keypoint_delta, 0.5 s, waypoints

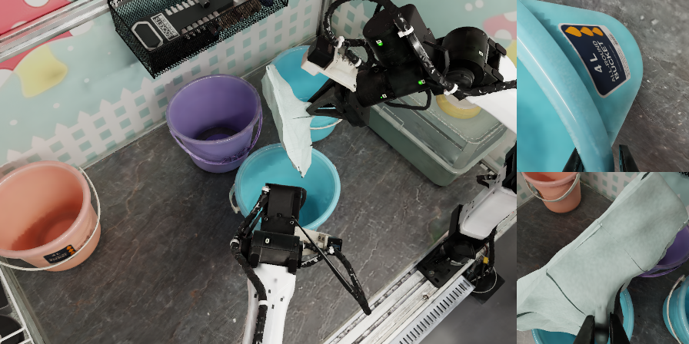R 99 569 478, -76 63 15, 20 0 98, 9. L 42 792 339, 7 86 51, -14 51 -85, 19. Camera 962, 0 86 52, 100 0 0

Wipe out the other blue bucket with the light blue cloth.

R499501499502500510498500493 L500499502502495507498509485
